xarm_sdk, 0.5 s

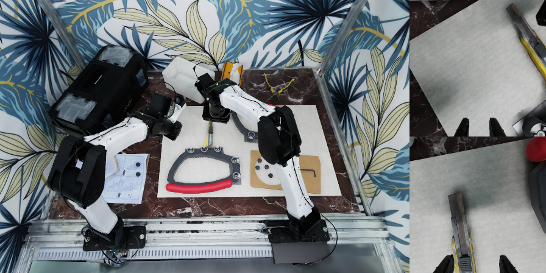R 432 -55 65, 24 -2 -97, -18 -98 -2, 45. L 382 104 90, 45 -30 -84, -57 -82 -1, 21. Camera -114 6 887, 49 -1 -87, -4 -100 -1
right.set_servo_cartesian([431.9, -55.2, 64.7, -178.8, -13.8, -10.6])
right.set_gripper_position(413)
left.set_servo_cartesian([381.6, 103.8, 90.3, -179.5, -32.8, -35.0])
left.set_gripper_position(196)

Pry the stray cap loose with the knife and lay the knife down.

right.set_servo_cartesian([430.7, -53.9, 58.7, -180.4, -13.5, -10.2])
right.set_gripper_position(405)
left.set_servo_cartesian([381.5, 102.3, 93.3, -180.1, -33.8, -35.0])
left.set_gripper_position(184)
